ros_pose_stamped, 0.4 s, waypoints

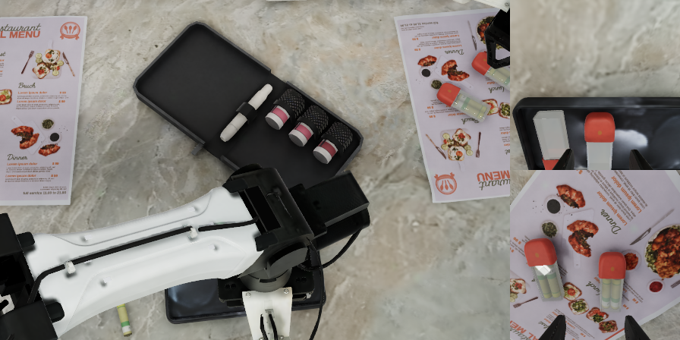R 472 -340 84, 1 6 -100, 79 -61 -3, 42. L 160 -17 60, -5 0 -100, -9 100 1, 40. Camera 3 -4 850, 36 0 -93, 0 -100 0
right_pose: {position: {x: 0.4724, y: -0.3402, z: 0.0841}, orientation: {x: -0.896, y: -0.443, z: -0.019, w: 0.026}}
right_gripper: {position: 0.0418}
left_pose: {position: {x: 0.1598, y: -0.0168, z: 0.0595}, orientation: {x: 0.047, y: -0.999, z: -0.003, w: 0.023}}
left_gripper: {position: 0.0400}

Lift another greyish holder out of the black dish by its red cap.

right_gripper: {position: 0.0422}
left_pose: {position: {x: 0.1623, y: -0.0188, z: 0.0217}, orientation: {x: 0.049, y: -0.999, z: -0.003, w: 0.020}}
left_gripper: {position: 0.0397}
